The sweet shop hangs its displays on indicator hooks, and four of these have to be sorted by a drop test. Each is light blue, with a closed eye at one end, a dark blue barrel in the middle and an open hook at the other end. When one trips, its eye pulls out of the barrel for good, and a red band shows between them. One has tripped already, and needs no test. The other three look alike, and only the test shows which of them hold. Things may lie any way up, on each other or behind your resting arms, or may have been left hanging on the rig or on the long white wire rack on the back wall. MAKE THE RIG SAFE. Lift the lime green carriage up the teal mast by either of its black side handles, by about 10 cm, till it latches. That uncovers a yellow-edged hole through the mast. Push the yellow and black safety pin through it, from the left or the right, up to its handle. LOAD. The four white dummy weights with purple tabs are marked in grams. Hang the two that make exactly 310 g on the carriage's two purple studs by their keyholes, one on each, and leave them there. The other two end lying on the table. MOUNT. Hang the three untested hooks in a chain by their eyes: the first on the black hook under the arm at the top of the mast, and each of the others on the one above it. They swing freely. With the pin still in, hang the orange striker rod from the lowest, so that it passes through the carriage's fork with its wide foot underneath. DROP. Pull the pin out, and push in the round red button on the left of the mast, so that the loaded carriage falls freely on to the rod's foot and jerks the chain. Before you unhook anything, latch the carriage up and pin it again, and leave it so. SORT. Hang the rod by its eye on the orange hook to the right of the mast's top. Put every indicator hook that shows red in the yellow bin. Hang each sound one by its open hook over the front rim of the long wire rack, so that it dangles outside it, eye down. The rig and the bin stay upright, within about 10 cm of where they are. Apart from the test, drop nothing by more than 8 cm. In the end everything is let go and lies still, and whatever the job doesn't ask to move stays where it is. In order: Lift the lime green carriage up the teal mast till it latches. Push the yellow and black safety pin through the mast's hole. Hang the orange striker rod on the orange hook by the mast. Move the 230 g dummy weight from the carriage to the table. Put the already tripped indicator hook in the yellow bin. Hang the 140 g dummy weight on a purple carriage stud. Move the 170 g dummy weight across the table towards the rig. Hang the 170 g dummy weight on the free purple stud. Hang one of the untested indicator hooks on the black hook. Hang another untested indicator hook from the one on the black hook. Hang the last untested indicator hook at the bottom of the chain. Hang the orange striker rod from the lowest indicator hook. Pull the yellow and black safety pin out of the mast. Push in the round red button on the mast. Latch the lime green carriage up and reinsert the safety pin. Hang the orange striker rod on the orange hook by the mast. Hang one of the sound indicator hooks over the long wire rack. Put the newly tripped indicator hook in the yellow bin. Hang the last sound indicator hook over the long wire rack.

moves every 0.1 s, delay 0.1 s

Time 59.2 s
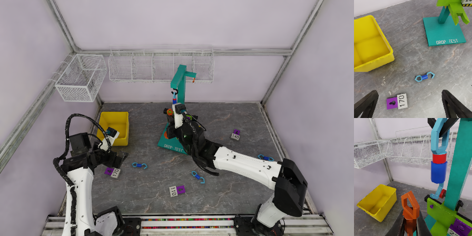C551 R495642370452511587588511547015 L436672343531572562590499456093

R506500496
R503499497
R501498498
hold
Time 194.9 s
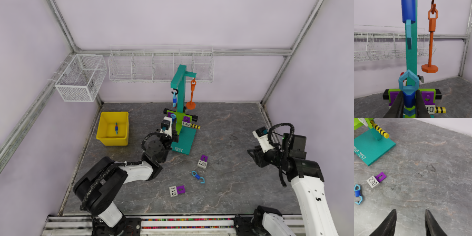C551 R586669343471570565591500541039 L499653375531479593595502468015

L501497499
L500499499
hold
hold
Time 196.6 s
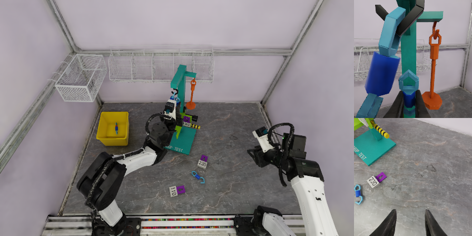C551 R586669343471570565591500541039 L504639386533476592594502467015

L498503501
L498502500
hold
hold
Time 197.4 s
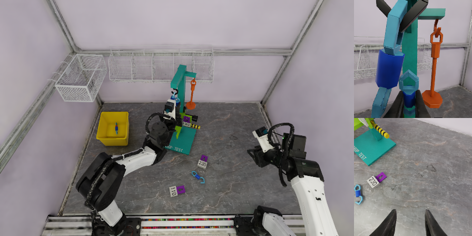C551 R586669343471570565591500541039 L504640387533478592594501467015

hold
L503502499
L505502498
L507503497
L507503497
L510503496
L511503496
L510504497
L508504498
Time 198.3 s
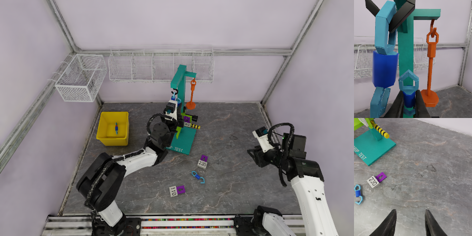C551 R586669343471570565591500541039 L506640385533478592594501466015

L507504499
L508505499
L508505500
L509505500
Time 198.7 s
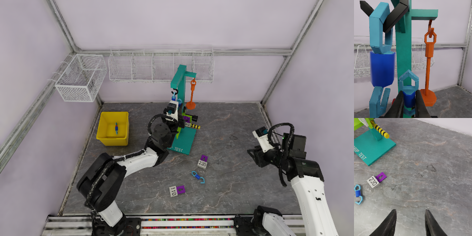C551 R586669343471570565591500541039 L506640384533478592594500467015

L509506500
L509506500
L509509500
L508512501501500501490
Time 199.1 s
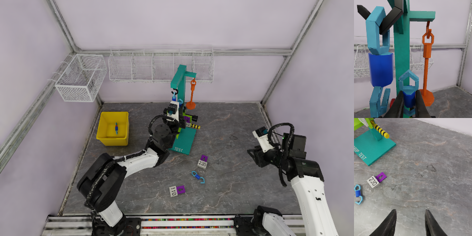C551 R586669343471570565591500541039 L507639384533477592594500466015

L508515501
L507518501
L507520500
L508520500
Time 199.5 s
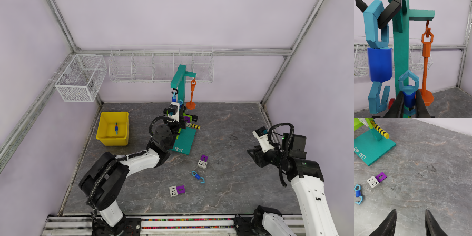C551 R586669343471570565591500541039 L507641384532476592594499466015

L504517502
L500515503499500503490
L496512504499500503490
L495511504
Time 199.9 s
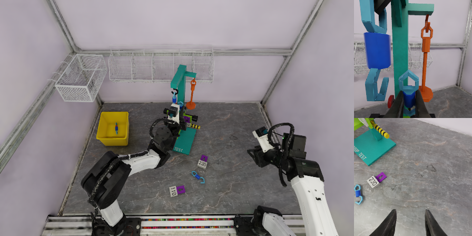C551 R586669343471570565591500541039 L507643384533477592594500466015

L493509505
L493507504
L493505503
L493503502500500501490
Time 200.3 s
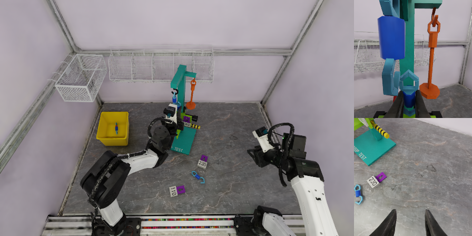C551 R586669343471570565591500541039 L504645386532478592594501467015

L496501501
hold
L501499498
hold
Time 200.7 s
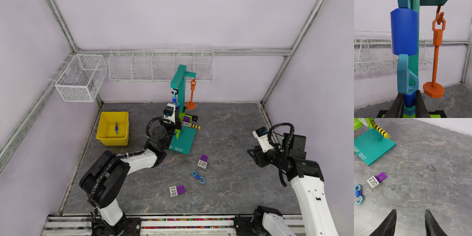C551 R586669343471570565591500541039 L503646386532479592595501468015

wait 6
L500497499
L500496499
L500494498
L500493498
L500493498
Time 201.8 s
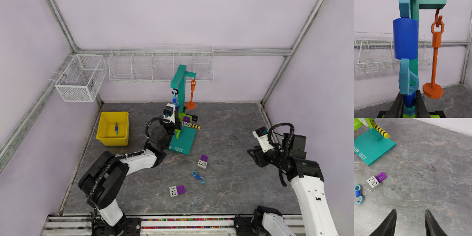C551 R586669343471570565591500541039 L503644385532477592594501467015

L500494499
L500495500
L501496500
L501494500
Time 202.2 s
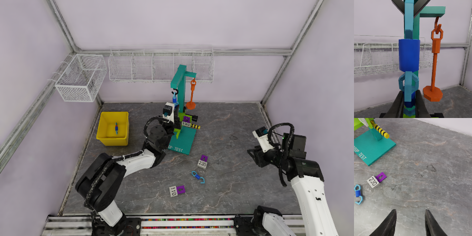C551 R586669343471570565591500541039 L502642385532477592594501467015

L501491500
L501492501
L502494501
L502495502
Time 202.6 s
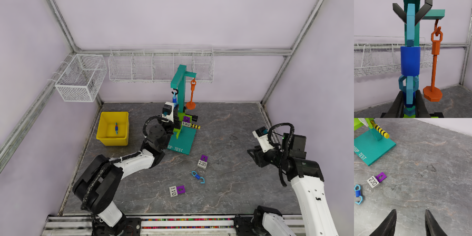C551 R586669343471570565591500541039 L501641384532478592594501467015

L502496502
L502495502
L502495502
L502495502
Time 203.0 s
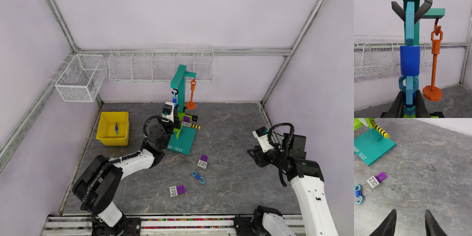C551 R586669343471570565591500541039 L502640384532478592594501467015

L501497501
hold
hold
hold
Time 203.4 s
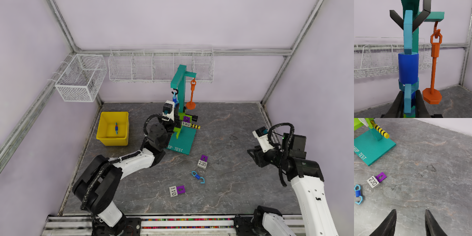C551 R586669343471570565591500541039 L502640384532478592594501467015

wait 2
L500500498
L500501495
L499501493
L497502491501500500490
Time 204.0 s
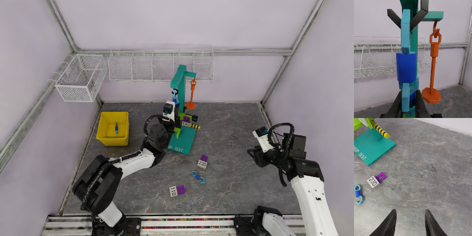C551 R586669343471570565591500541039 L503639384532478592594501467015

L495506491
L495512492
L496511494
L497507495
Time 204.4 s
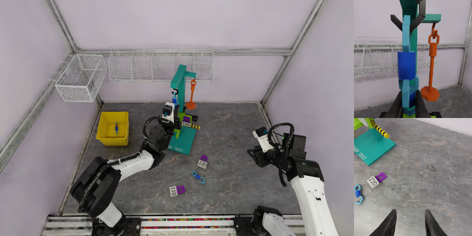C551 R586669343471570565591500541039 L502640382532478592594501467015

L498503496
L498503497
L498503497
L497503497
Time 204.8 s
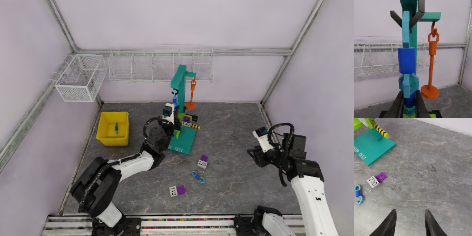C551 R586669343471570565591500541039 L502640382532478592594501467015

L498503498
L498501499
L499500499
hold
